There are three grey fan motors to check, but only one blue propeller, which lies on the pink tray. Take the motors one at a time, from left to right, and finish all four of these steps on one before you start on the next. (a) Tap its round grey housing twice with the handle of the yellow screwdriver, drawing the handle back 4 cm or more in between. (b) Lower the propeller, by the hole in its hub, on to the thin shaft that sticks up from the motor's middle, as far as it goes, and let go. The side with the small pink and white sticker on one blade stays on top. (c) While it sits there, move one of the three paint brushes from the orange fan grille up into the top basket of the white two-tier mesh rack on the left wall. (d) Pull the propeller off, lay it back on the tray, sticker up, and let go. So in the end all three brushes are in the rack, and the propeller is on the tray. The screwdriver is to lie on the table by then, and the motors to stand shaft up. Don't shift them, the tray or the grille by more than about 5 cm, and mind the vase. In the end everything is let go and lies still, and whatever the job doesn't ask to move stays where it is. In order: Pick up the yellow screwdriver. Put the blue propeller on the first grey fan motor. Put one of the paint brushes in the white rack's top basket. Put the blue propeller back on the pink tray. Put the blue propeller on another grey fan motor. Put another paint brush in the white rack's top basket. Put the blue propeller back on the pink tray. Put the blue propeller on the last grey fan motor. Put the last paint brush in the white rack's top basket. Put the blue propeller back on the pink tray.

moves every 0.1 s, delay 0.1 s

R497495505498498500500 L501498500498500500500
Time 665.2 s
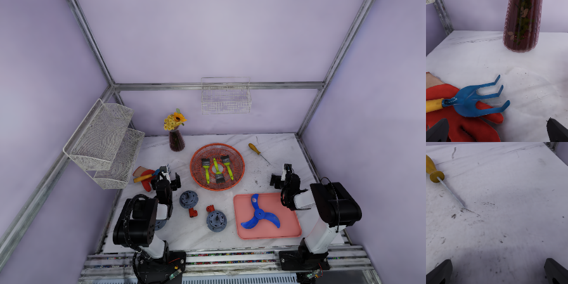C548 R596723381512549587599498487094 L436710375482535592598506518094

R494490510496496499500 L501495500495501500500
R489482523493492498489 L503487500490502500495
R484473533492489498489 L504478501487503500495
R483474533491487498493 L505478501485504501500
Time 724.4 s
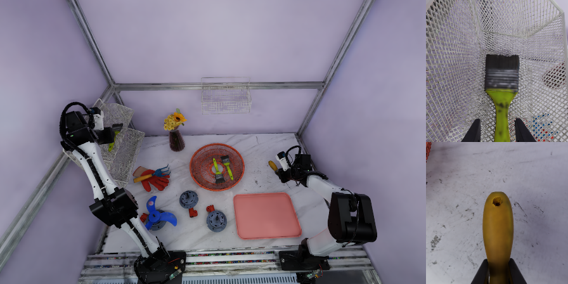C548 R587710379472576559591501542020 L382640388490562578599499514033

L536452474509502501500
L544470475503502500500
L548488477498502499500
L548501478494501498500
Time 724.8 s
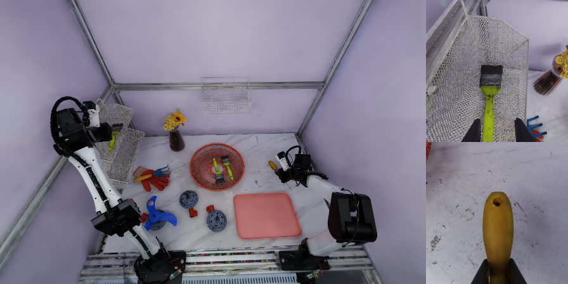C548 R587710379472576559591501542020 L393628381490556583599501512033

L544505478493499498500
L541504476493498499500
L540503475493497500500
L539505472493497500500
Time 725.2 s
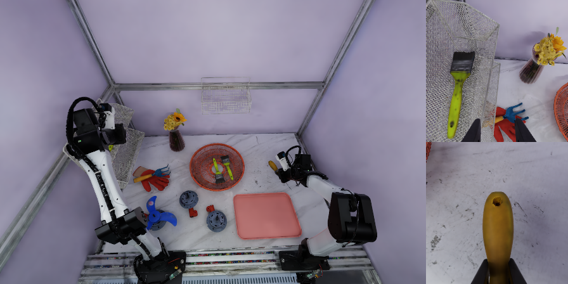C548 R587710379472576559591501542020 L407629377493562578600500509033

L536508470492497500500
L529517467491498500506
L523523466491499501506
L515531465490501501506
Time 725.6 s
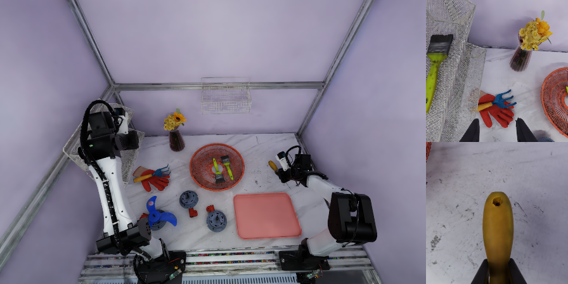C548 R587710379472576559591501542020 L419633369494568573600500508038

L511533467491502501500
L507533468492504502505
L506534469492505502500
L505533470493507503505
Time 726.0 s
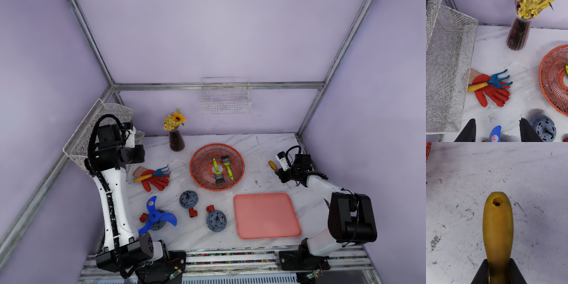C548 R587710379472576559591501542020 L423645359497576565600499506044

L504532470494507503500
L505532471494508502505
L507532472495509501500
L508532472495509501505
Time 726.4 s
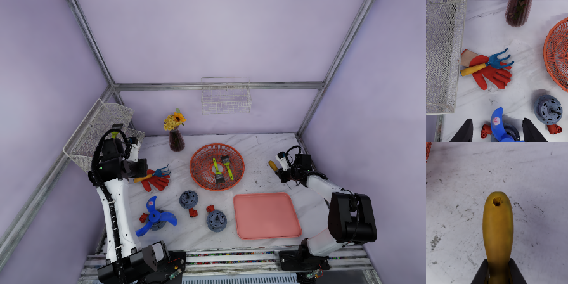C548 R587710379472576559591501542020 L424657349499582557600501501049

L508533472495510501500
L508532473495510501505
L508533473495510501500
L509534472494510500505
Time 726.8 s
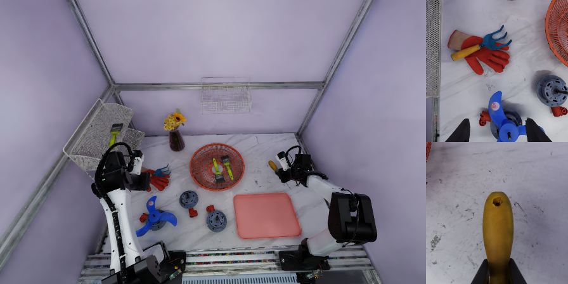C548 R587710379472576559591501542020 L426668340502587550600501494055

L509535472494509500500
L509534472494509501505
L509535471494509501500
L509535471494509501500
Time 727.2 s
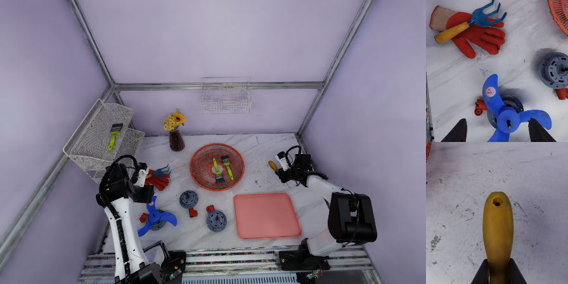C548 R587710379472576559591501542020 L428678332505590543599500489060

L507533473495509501500
L506525480496507501500
L505521483497507501506
L505518485498506501506
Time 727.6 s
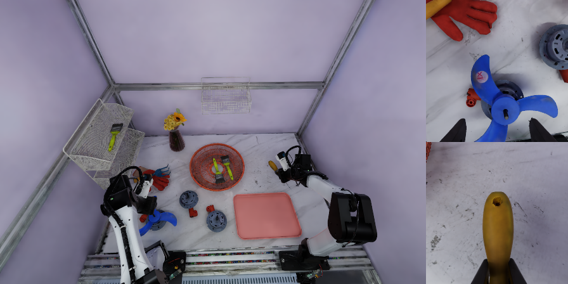C548 R587710379472576559591501542020 L430687324507593537598500482063

L504519485497505501500
L504516487498504501500
L503514489498504501500
L502511491499503501500
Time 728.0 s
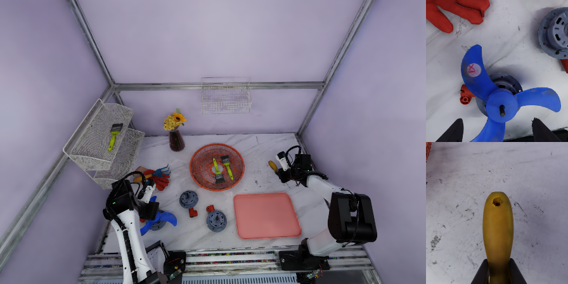C548 R587710379472576559591501542020 L431691321508594534598499479066

L501510492499503501500
L501510492
L501511491498502500500
L502512490498502500500
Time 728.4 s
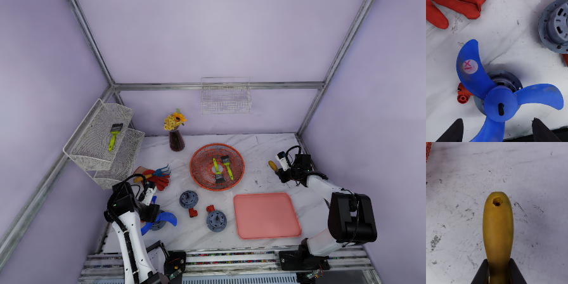C548 R587710379472576559591501542020 L431694319508594533597499477066

L502509492
L502507493
L502505495
L502505495
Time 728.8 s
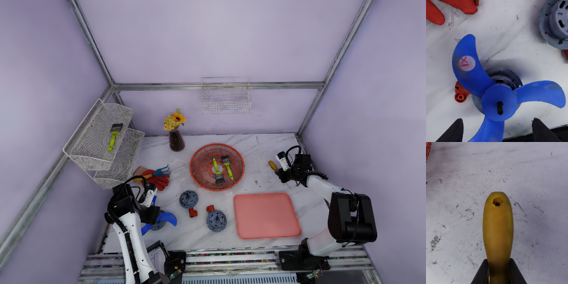C548 R587710379472576559591501542020 L431695318509594532597499476066

L502505495
L502505495
L502504496
L501502498
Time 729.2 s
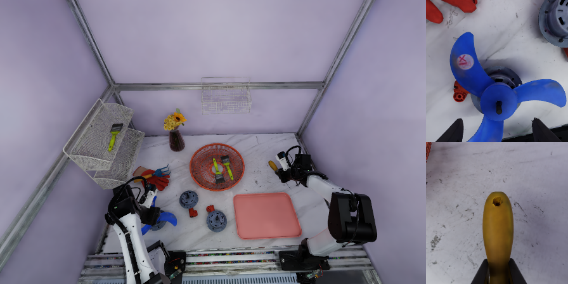C548 R587710379472576559591501542020 L431696318509594532597499476066

hold
hold
hold
L500510499500501502500
L501517499500501504500
